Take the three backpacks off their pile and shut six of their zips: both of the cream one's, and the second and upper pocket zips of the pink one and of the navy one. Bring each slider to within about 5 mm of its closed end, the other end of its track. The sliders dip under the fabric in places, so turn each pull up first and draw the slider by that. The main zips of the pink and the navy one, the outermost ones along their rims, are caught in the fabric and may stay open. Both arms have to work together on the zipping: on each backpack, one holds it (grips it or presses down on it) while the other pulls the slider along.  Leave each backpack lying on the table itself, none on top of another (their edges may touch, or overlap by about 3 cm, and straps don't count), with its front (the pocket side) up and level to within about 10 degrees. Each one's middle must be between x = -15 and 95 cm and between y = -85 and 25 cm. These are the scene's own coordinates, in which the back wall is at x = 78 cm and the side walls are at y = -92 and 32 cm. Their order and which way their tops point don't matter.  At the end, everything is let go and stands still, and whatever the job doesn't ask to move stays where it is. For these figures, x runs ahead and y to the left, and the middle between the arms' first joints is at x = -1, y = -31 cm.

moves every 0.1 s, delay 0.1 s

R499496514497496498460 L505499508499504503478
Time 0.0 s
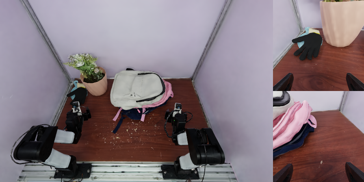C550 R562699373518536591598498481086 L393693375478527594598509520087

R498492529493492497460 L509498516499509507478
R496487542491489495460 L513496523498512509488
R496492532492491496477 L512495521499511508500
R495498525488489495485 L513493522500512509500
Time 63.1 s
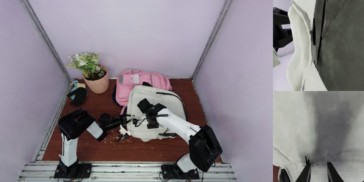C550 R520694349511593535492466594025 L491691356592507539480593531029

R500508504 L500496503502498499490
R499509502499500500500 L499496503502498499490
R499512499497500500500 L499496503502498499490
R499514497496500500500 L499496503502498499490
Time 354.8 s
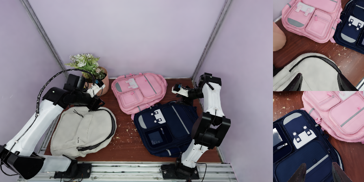C550 R556665371442577527526486596041 L443648359542579545571502430057

R504504500 L466471499508499496500
R504504500 L474473499508500497500
R504504500 L477473496509501498500
R503504500 L475474493509501498500
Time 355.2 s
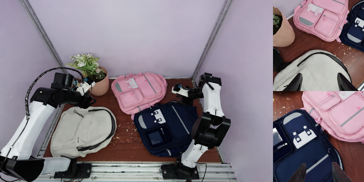C550 R556665371443578526526487596041 L432644360540577550575504434057

R502502500 L469472492509499498500
L475473493509499498500
L483474491509501498500
L487478491509502499500
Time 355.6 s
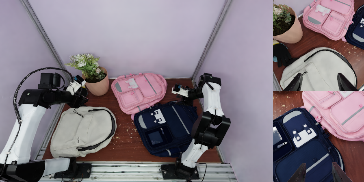C550 R557666371444579526526487596041 L421640359537575555579506439057

L488479491508501499500
L489479492508501499500
L492479493508502499500
L494481494508502499500
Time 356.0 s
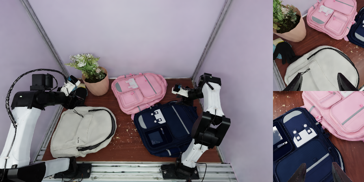C550 R557666371444579525525487596041 L416638357535574558580508441057

L496481495508502499500
L497482495508502499500
L497482495507502499500
L497482495507502499500
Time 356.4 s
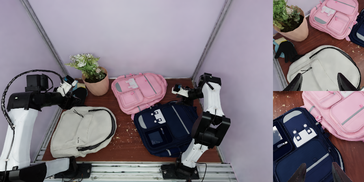C550 R557666371444579525525487596041 L412637356534573560581509442057

L499483496507502499500
L502484497507503499500
L504485497506503499500
L504485497506503499500
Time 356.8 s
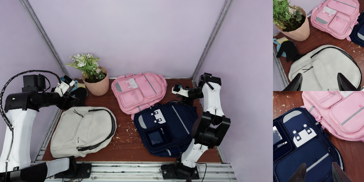C550 R557666371444579525525487596041 L411636355534572561582510443057

L504485498506502499500
L504485498506502499500
L504485498506502499500
L504485498506502499500
L504485498506502499500
L504485498506502499500
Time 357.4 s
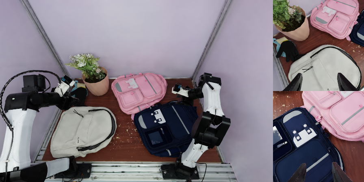C550 R557666371444579526525487596041 L411636355534572560581510443057

L503487499506502499500
L503491500504502499500
L501496501
L500498503
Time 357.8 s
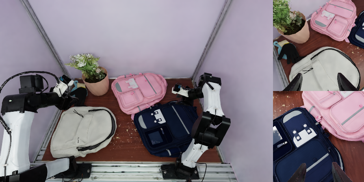C550 R557666371444579526525487596041 L412632354536569563581511442057

L499499503
L499499503
L499500503
L499499503
L499500503
L499500503
L499500503
L499500503
L499500503
L499500503
L499500503
L499500503
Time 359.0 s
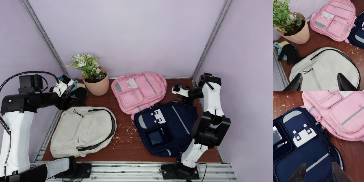C550 R557666371444579526525487596041 L412632354536569563580511442057

L500500502
hold
hold
hold
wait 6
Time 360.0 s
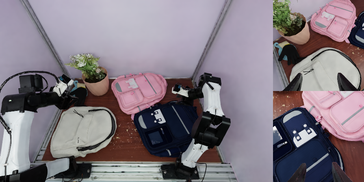C550 R557666371444579526525487596041 L412632355536568563580512442057

hold
hold
hold
hold
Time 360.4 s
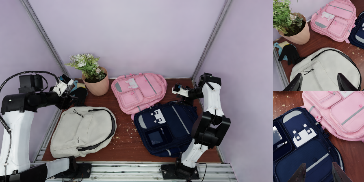C550 R557666371444579526525487596041 L412632355536568563580512442057

done
